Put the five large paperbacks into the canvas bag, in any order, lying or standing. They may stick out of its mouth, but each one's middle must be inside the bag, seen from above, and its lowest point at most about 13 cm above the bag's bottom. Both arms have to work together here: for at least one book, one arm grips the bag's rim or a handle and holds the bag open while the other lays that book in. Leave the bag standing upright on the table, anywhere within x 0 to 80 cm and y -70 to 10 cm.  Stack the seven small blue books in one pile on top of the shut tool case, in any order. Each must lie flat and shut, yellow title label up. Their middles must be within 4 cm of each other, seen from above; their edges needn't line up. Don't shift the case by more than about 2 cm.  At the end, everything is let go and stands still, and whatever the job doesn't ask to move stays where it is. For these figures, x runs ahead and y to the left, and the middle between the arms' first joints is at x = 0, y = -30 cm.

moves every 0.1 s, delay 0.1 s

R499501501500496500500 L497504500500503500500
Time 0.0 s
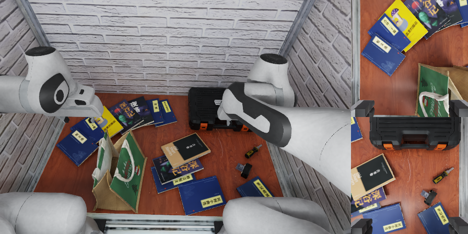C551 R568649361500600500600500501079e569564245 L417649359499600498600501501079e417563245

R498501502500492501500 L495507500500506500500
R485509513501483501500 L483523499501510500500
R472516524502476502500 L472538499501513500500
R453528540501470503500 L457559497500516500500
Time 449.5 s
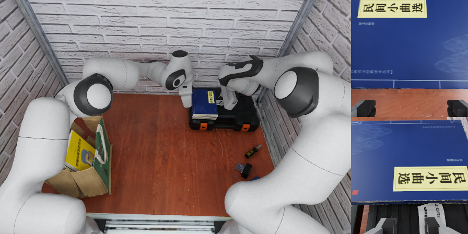C551 R567694433466594501502500600029e592583332 L525694434521598500499500400076e436609351

R498496498 L497495497
R499498498 L498497497
R500498499 L499499498
hold
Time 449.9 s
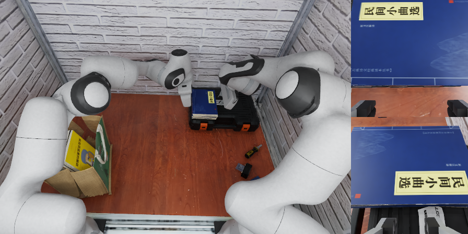C551 R567693433464593500502500600029e592583332 L524693433521598500498500400076e435608350

hold
hold
hold
hold
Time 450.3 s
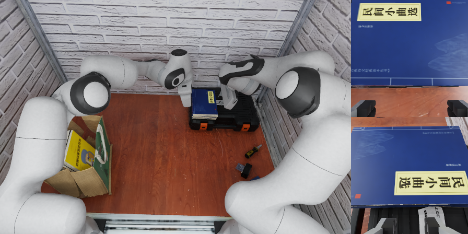C551 R567693433464593500502500600029e592583332 L524693433521598499498500400076e435608350

hold
hold
hold
hold
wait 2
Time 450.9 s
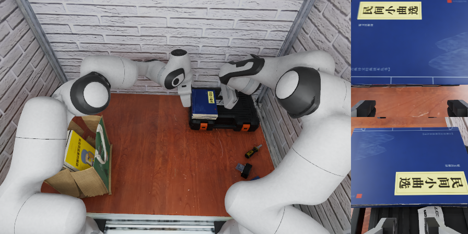C551 R567693433464593500502500600029e592583332 L524693433521598499498500400076e435608350

hold
R501495499 L501493501
R501489499 L501486500
R506474494499504497495 L492472494500498502500
R510461488499507495495 L484459488500495503500
R518464470497518488494 L464464472499489506500
R524472453494528482500 L445474457498483509500
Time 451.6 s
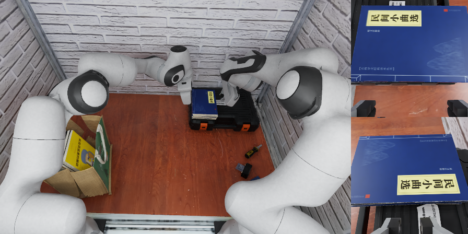C551 R568686433465594501506501600020e590579328 L523687433521598500501500400076e433603348

R526483440493534478494 L431487444497480511500
R526490437493535476495 L424495437498478511500
R521494445495531477495 L426498436499478510500
R518495454497526480495 L429498436499478510500
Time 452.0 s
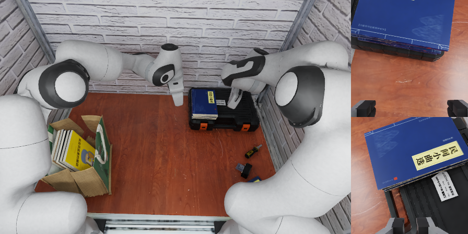C551 R575681420480598501534506594012e583570318 L508682424513599500516498401076e426589341

R513497468499518485500 L440497443500481509500
R510498478500513489507 L450496451501483508500
R506500489501507492505 L466496463502488506500
R504501496502504494505 L478496472502491504500
